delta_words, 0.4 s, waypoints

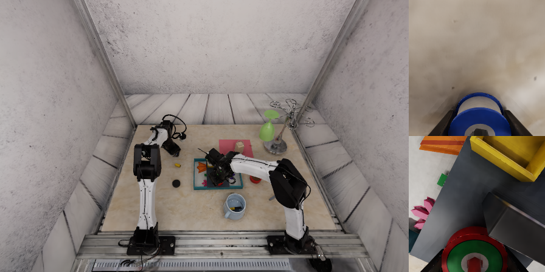R 75 840 441, -11 98 18, 85 0 53, 62. L -187 872 643, 14 98 15, 71 0 -70, 49. Camera 886, 0 74 67, 100 0 0

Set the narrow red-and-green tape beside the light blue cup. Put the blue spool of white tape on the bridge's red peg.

R up 41 tipaway 0 close 41 L left 2 up 51 near 3 tipaway 0 close 43
